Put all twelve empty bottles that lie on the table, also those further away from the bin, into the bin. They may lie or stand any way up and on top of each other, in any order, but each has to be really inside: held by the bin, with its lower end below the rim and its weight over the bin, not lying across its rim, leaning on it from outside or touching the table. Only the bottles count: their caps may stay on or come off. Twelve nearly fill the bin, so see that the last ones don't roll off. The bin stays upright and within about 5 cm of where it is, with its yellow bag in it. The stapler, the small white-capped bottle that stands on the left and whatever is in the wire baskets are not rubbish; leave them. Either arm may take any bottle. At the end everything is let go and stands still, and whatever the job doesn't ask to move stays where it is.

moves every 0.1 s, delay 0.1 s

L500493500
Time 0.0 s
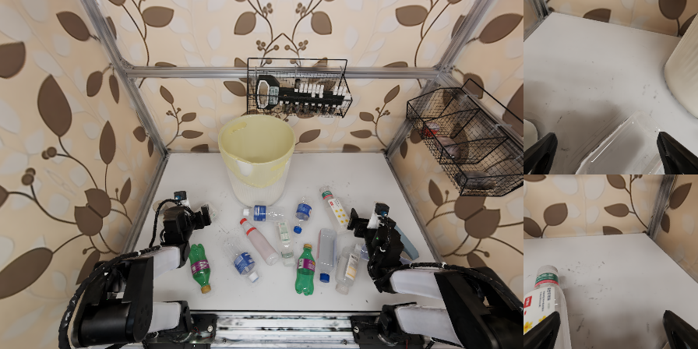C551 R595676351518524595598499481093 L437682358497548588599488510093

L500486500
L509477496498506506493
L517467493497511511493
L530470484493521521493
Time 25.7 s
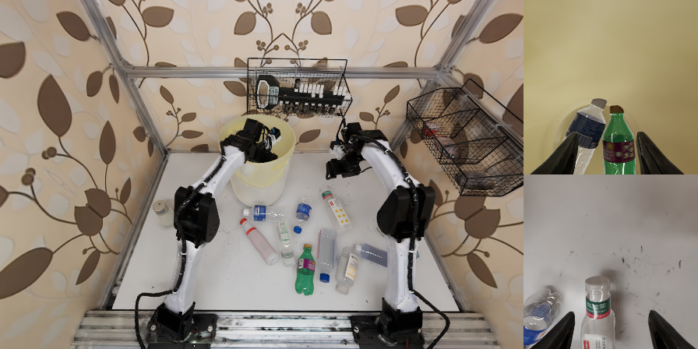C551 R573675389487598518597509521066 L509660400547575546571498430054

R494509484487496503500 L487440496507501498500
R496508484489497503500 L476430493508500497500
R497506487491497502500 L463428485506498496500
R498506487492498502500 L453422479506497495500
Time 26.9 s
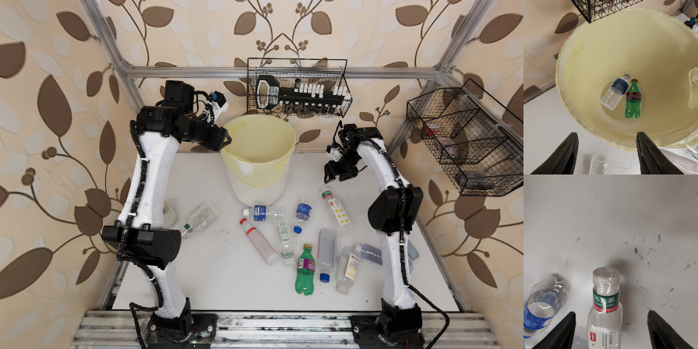C551 R571677386483598505596515523064 L470614380541570559582501443054

R500495502 L454562455475498514507
R500495502 L457566460475499516500
R500496502 L462569466476502518505
R500497501 L465571469477505519500
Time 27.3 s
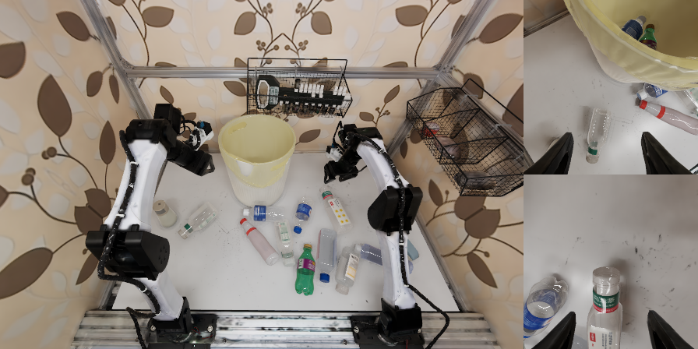C551 R571677386483598504596515524064 L453636366527589537585495448064

R500498501 L473572473477509520505
R500498501 L478573479478512521500
L485567488481514520506
L491564492482515519500
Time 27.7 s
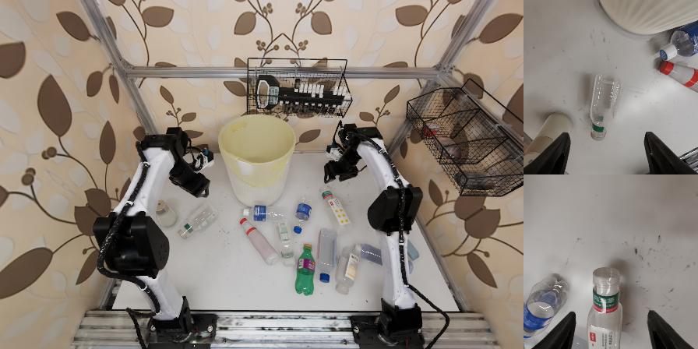C551 R571677386483598505596515524064 L445658359512598513583497444070

L496548494486513515505
L497534495489511512500
L496518494493507508500
L496510493495504505500
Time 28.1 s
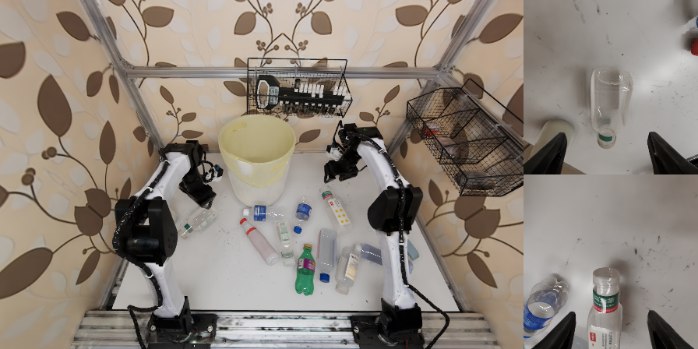C551 R571677386483598505596515524064 L444673359499600500576501435075

L498506492495503503500
L499505492495502502500
L499504491495502502500
L500504491495502502500
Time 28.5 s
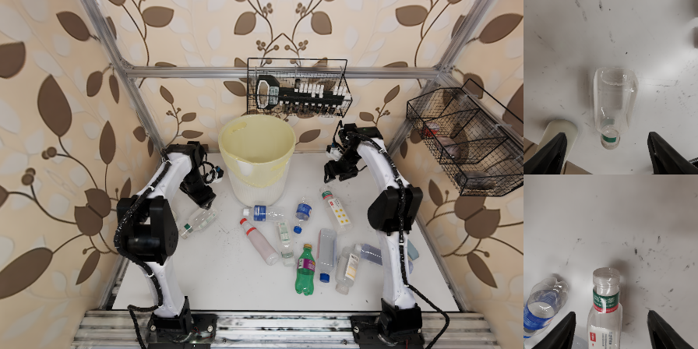C551 R571677386483598505596515524064 L444674359497600500575502434075

L500504491495502502500
L501504492495501501500
L500504494496501500500
L499502496
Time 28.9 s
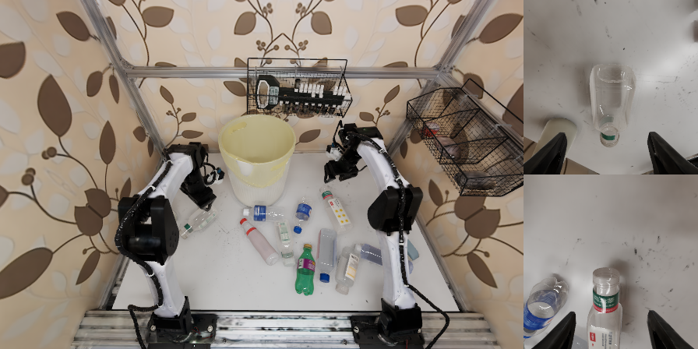C551 R571677386483598505596515524064 L444674358496600498574502432075

hold
hold
hold
hold
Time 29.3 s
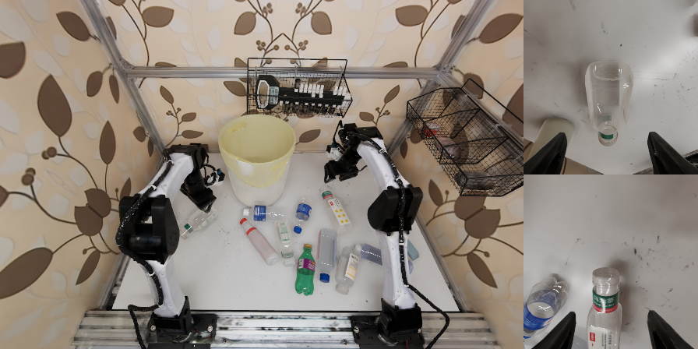C551 R571677386483598505596515524064 L444675357496600496573500432075

hold
L502505501502500499500
L503511502503501497500
L505524505507501494500
L508531511512501491500
L509534515514501491500
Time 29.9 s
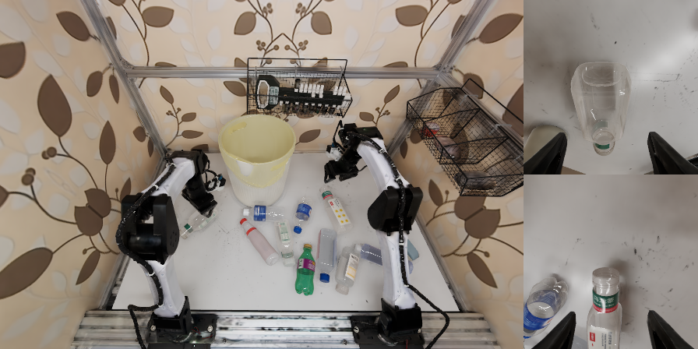C551 R571677386483598505596515524064 L444683354497600492572497431075

L508532521516501492500
L506524525516500494500
L505521524513500495500
L504512522511500496500
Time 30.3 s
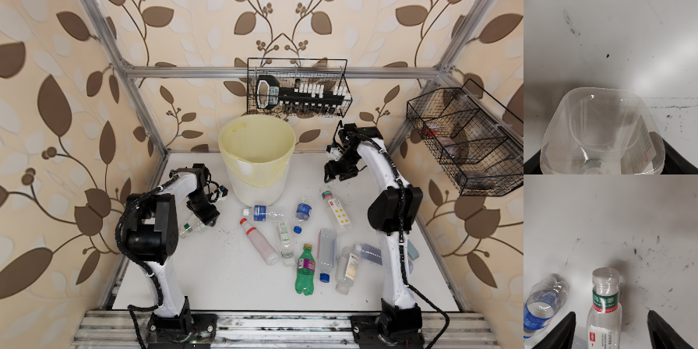C551 R571677386483598505596515524064 L446696353502600498572497430075

L503509518508500497500
L502507513505500498460
L502505509504499498460
L502504507503499498472
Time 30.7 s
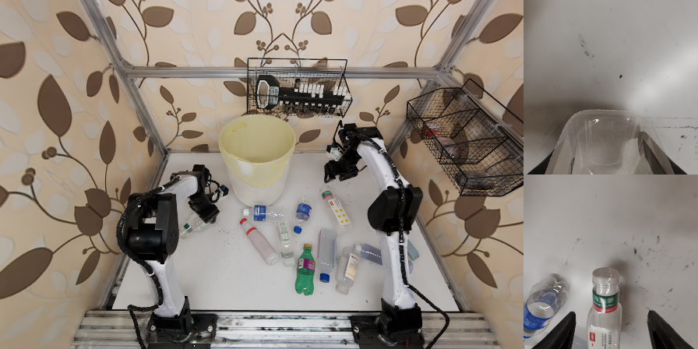C551 R571677386483598505596515524064 L446699357503600503571500430056

L502504506502499498474
L502503506502499498474
L502502506502499498474
L502491506
L502479506
L500460506503498498490
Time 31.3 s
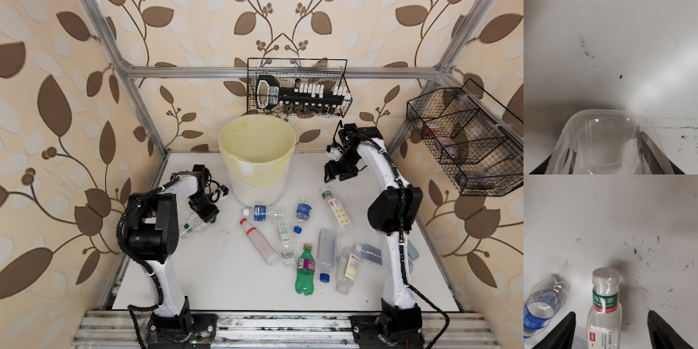C551 R571677386483598505596515524064 L446698357503600503571500430055

L499443506505496497490
L497421503509489496490
L495405500512482495490
L500397500516475494490
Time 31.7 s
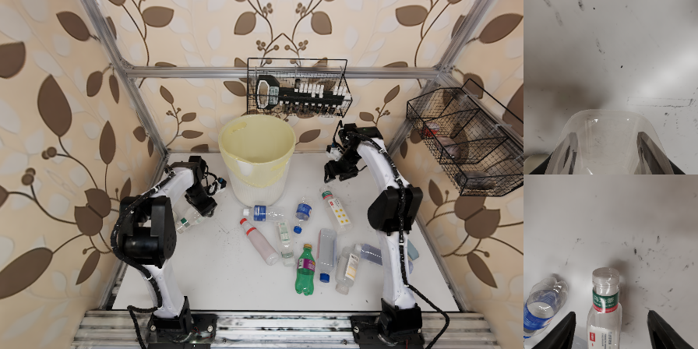C551 R571677386483598505596515524064 L445685358504600506574501433055

L505399501519470492490
L514406502520467490490
L520410505521466488490
L528412511523466486490
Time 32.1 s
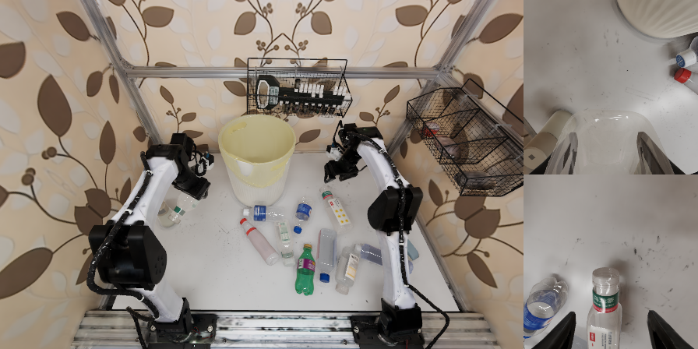C551 R571677386483598505596515524064 L446655359505596526589508455055

L529411514525466485490
L529412515526465483490
L529411516528465481490
L530411516529466477490
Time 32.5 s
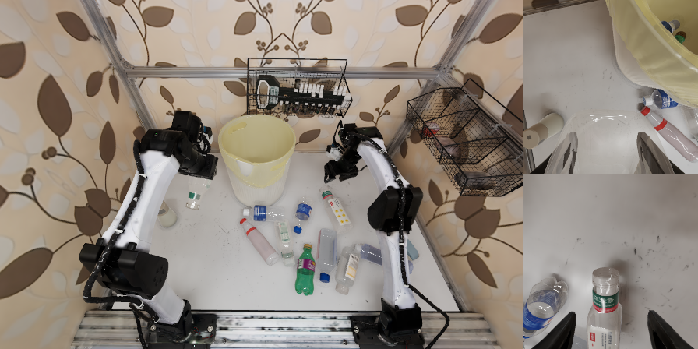C551 R571677386483598505596515524064 L458631364507587548598502483055

L530411517530466474490
L529413519530467471490
L529415523530468469490
L525426524528471469490
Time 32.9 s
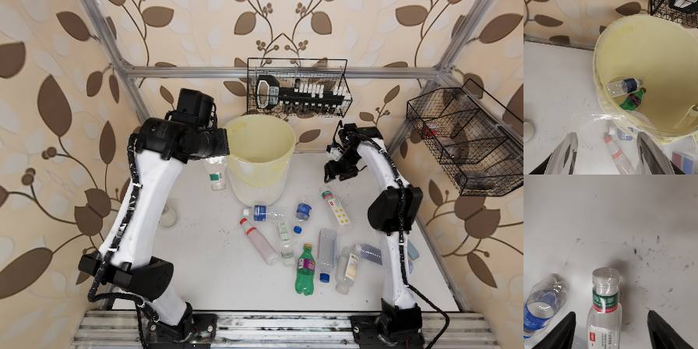C551 R571677386483598505596515524064 L470607367508570571598482507055

L521434522525474470490
L513447516521479475490
L508453513519483479490
L502465508514488485490
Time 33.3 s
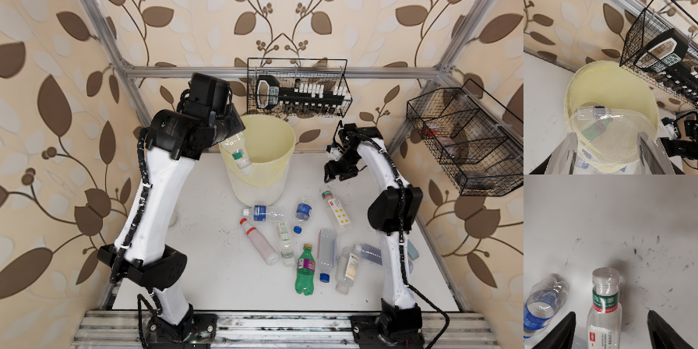C551 R571677386483598505596515524064 L478592372506554584588458521055

L499471507512491490490
L499476506510494493490
L499478505509496494490
L500479505509497494490
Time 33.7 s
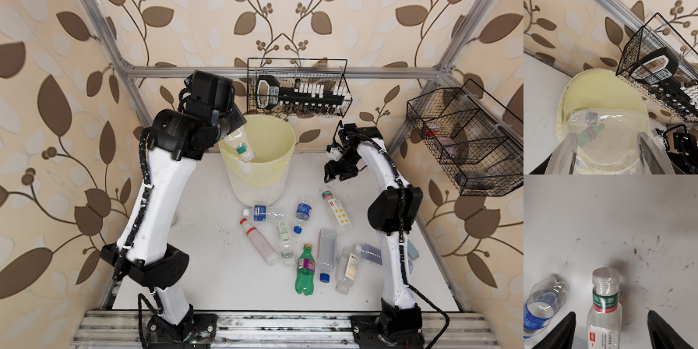C551 R571677386483598505596515524064 L478589373504551586584452525055

L501479505509497495490
L501481504508498496490
L500485502506499497490
L500491501504499498490
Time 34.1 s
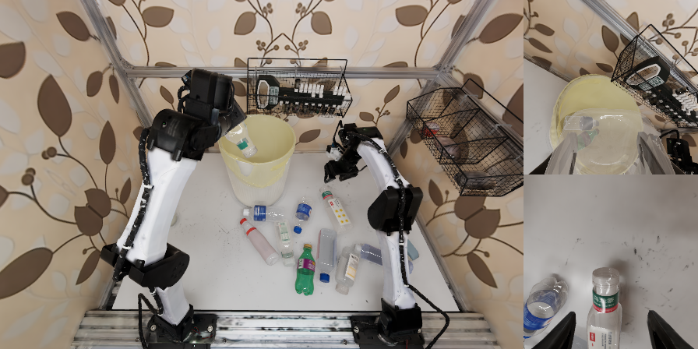C551 R571677386483598505596515524064 L478586374503546589582448524055

L500497500
hold
L500501498
L499500497
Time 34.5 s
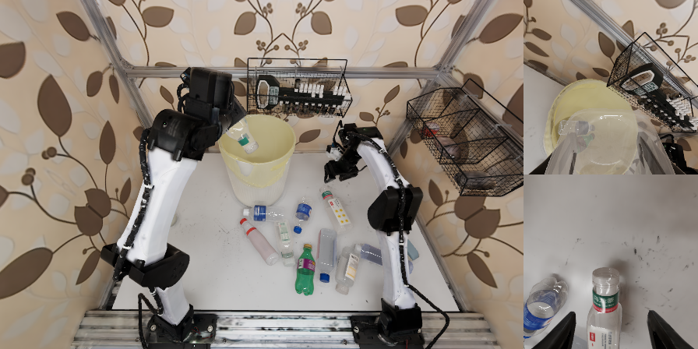C551 R571677386483598505596515524064 L478584375503543590581446523055

L499499497
L499499497
L499500497
L499500497
L499500497
L499500498
hold
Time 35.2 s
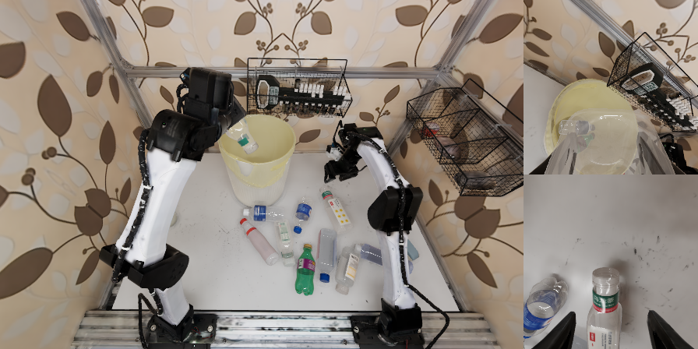C551 R571677386483598505596515524064 L478584374503543590581446523055

hold
L500502500
hold
hold
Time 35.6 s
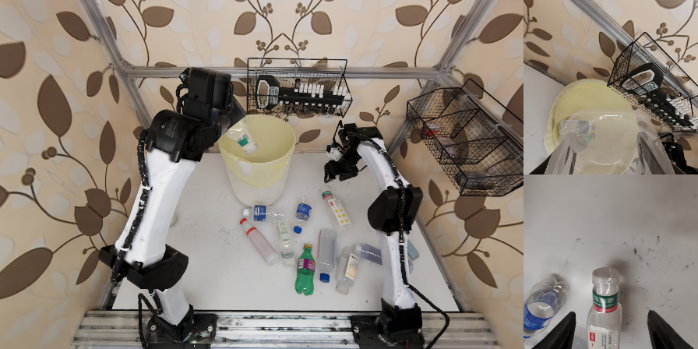C551 R571677386483598505596515524064 L478584374503543590581446523055

hold
hold
R499504498 L504501507501500499490
R498507497 L507503514502499498490
R494519491500501501500 L516510532504497497490
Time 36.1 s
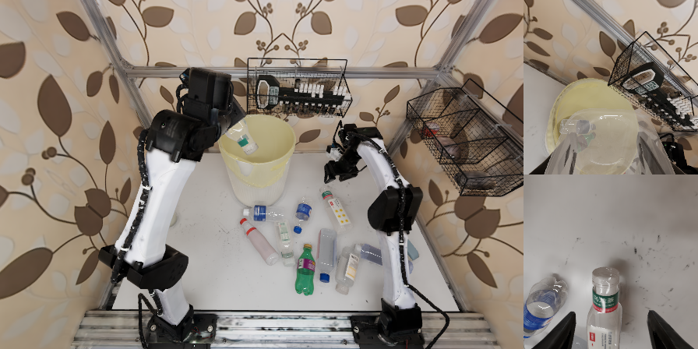C551 R571677386483598505596515524064 L478584374503544590581446523055

R491525491503502502500 L524517549505495496490
R488532494505502503500 L530536562502494497490
R484536503508502503500 L531550566499493499490
R484535512509501503500 L523558555495494502490
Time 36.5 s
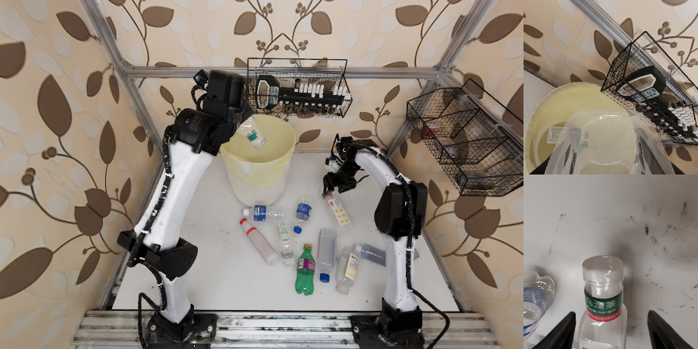C551 R571689378484599498596516521064 L484592386501543590579444525055

R485533513508501503500 L516558544493495503490
R488521514507501503500 L508561532490495506490
R491516511505501503500 L503566526487496507490
R492512506503501502460 L497574522484496509490
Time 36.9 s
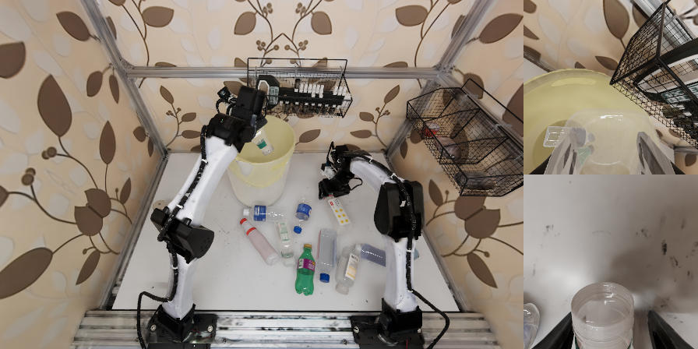C551 R569698381483598504596516521064 L490612399496552585581452534055

R493512501501500502460 L493581520481496511490
R494512498499500502466 L488586515479495512490
R494512498499500501468 L483588511478495512490
R494512498499500501468 L481586501477496513490
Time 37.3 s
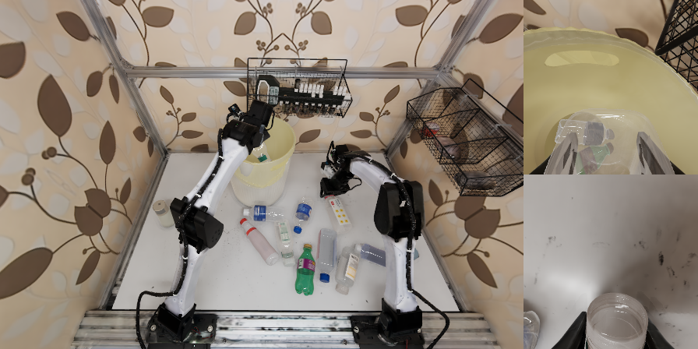C551 R568698382483598507596516521043 L490635404489566574584466543055

R494511498499500501468 L482583495476497514490
R495503498 L484575489477498514490
R495496497 L486569486478499514490
R495487497 L487550486483499511490
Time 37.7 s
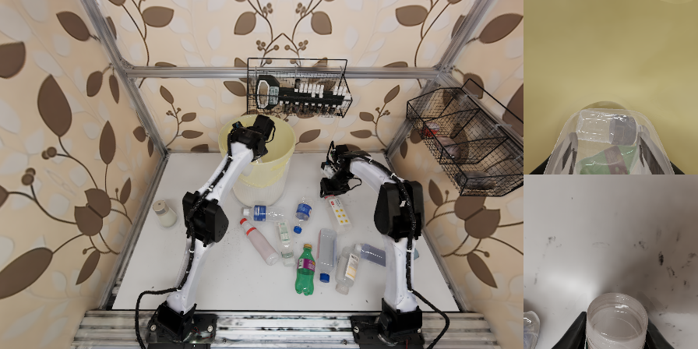C551 R568698382483598507596516521043 L487657403480579558586485549055

R495479497 L488535489487499509490
R495466498 L489526492491499507521
R495456498501499502490 L491523494492499506521
R493446496503499502490 L492519497494499505517
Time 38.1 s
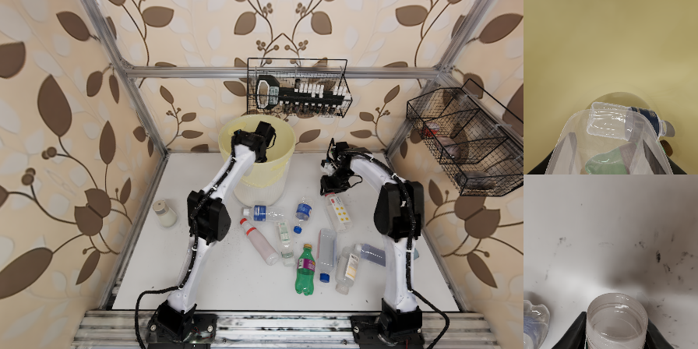C551 R568693383483598507596516521043 L486664400476583550586494550065

R491439493504498502490 L492516498496499505500
R487430492507498502490 L494507503499499503500
R484425492510497503490 L496498507503499501500
R482426490512497503490 L499475513511498497500
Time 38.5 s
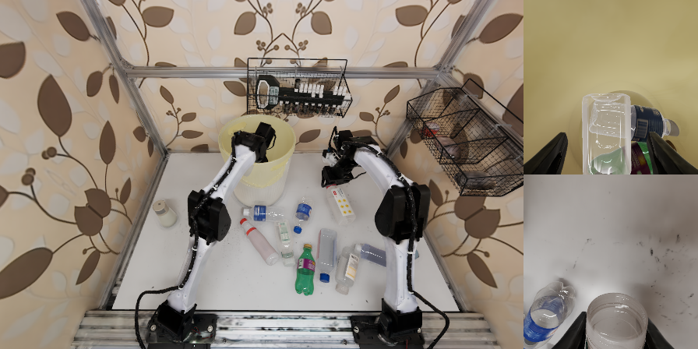C551 R566678383481598512596515524043 L486665400476583549586495550074

R481429489513497503490 L503454519519496492500
R480431490515497503490 L506428518525497488500
R479432492516497503490 L509406515530498485500
R479432493518497504490 L513397504530502486500
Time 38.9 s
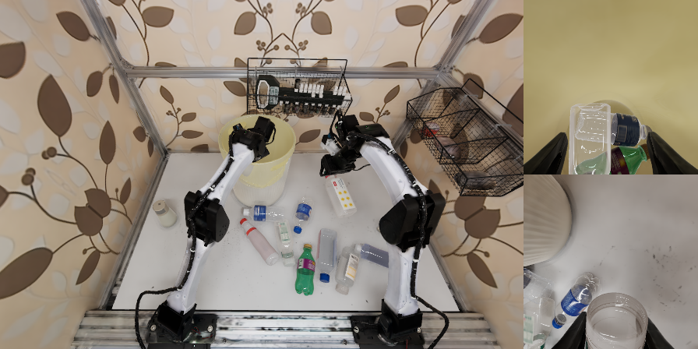C551 R559658382478594524594514530043 L488654404482577561585481549074

R479432494520497504490 L517398494528506488500
R480433493521497504490 L522410476522511492500
R479431496523497505490 L525420463518515496500
R477429498525498506490 L526441445511518501500
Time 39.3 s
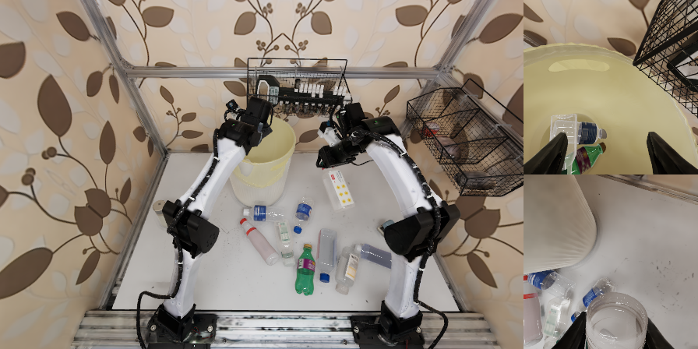C551 R552641379473589538592513537043 L492622400495559581583458536074

R477428499526498506490 L526455434508519504500
R477427499527498507490 L528479425503519507500
R477426500528498508490 L531497423500518509500
R477425499528498509490 L531517425497516512500
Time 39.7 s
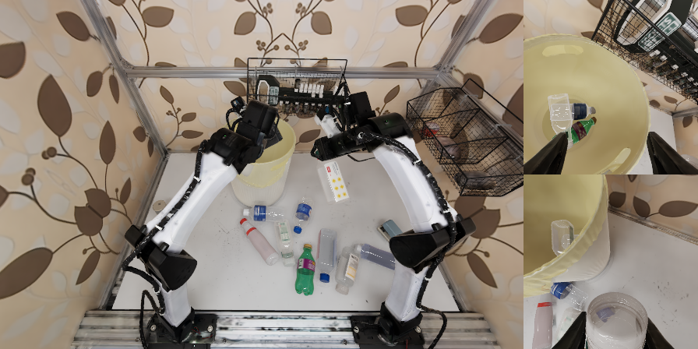C551 R544624376466578553590509544043 L501609376510553584589458516074

R477423499528498509490 L529531429495514514500
R477422498528498510490 L526544434493511515500
R478423497528499511490 L522550436492509516500
R481428496527499511490 L519556438492507516500
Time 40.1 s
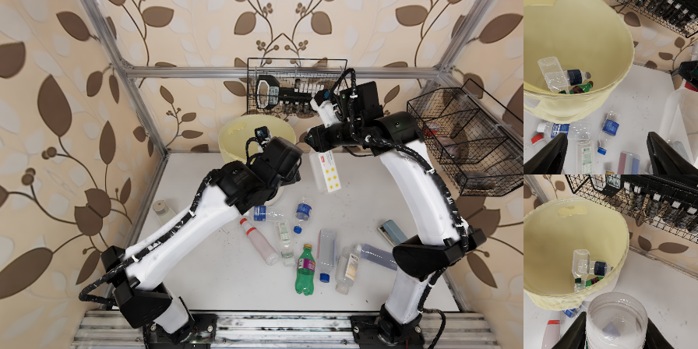C551 R537609375460564565587505549043 L512616352520559578594467501074

R483430496526500511490 L517558439493506515500
R487437497523501511490 L515560440494505514500
R490444498520501510490 L514560442495504513500
R493453499516501508490 L514560444496503512500
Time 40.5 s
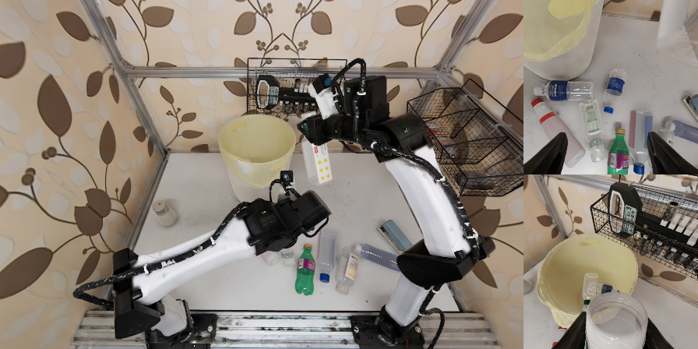C551 R529594373452547574585502553043 L523638327520571568598484489074

R496457499514501508490 L514561445497502511500
R499464500512502507490 L515566446498501512500
R499474502509502505490 L516571447499501512500
R500479501507502504490 L514564454500500510500
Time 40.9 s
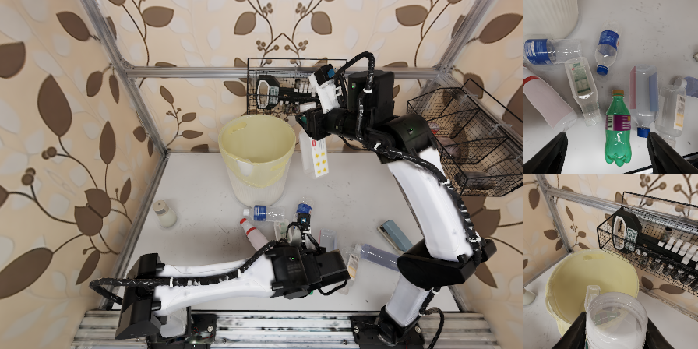C551 R527587373450539577584501554043 L529656306518576562598494480074

R500480501507502504490 L511556460502500507500
R500481501507501504490 L507540473503498504500
R500481501507501504490 L504531482503498503500
R501484500506501503490 L500519494503497503500
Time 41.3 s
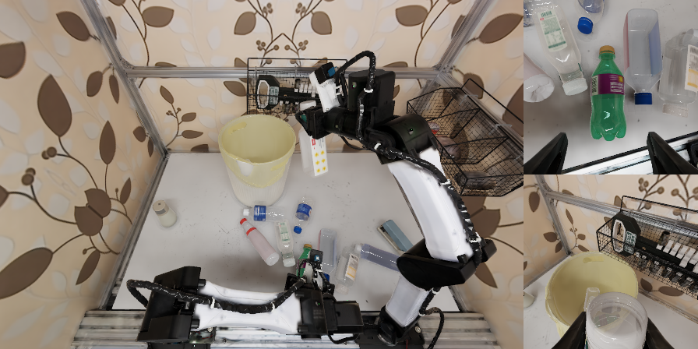C551 R527585373450537579585501553043 L534673291516578560597499476074

R501488499504501502490 L497512501504497503500
R502492498 L495509505504498504500
R501496498 L494509505504498505500
R501498499 L494509504504499506500
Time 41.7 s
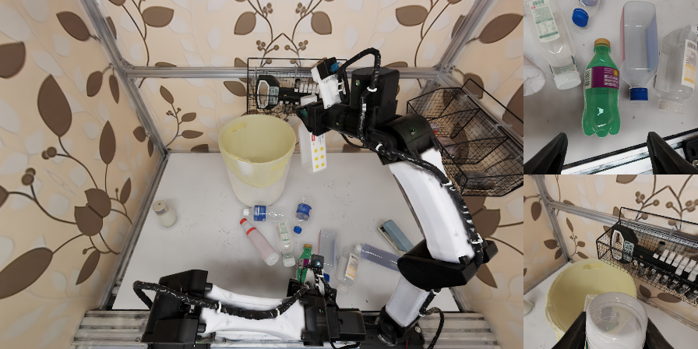C551 R527582373450532580585500553043 L535674289516578560597497478074

L493509504504499506500
L494508503503499505500
L495505502502499504500
L496502501501500503500
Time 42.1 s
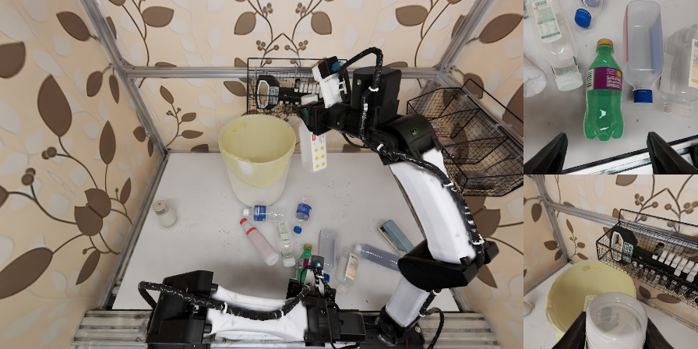C551 R527581373450532581585500553043 L535676290514577562598500479074

L497501501
hold
hold
R500502500
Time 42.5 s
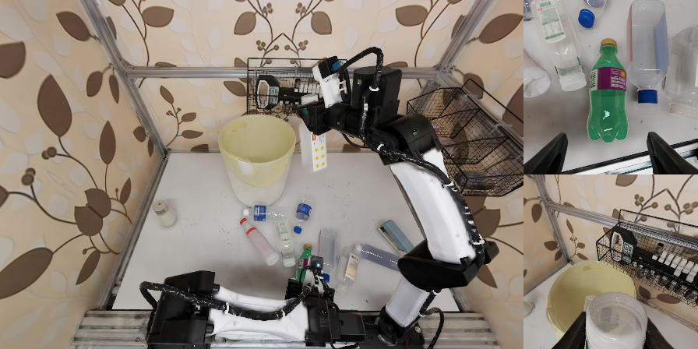C551 R527581373450531581585500553043 L534677290512577563598502479074

R500503500
R500504500
R500503500
R500503500
R500503501
R500502501
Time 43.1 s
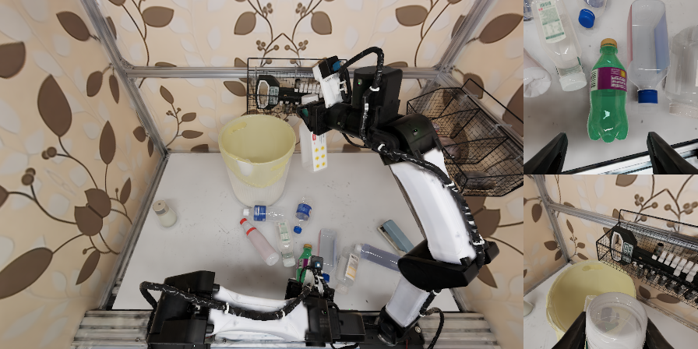C551 R527581373450532581585500553043 L534677290512577563598502479074

R500502501
R500502501
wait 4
R495496505502500502490 L501508503497500500500
R491491508504499504490 L502516507493501501500
R479481519510498509490 L504533513489501502500
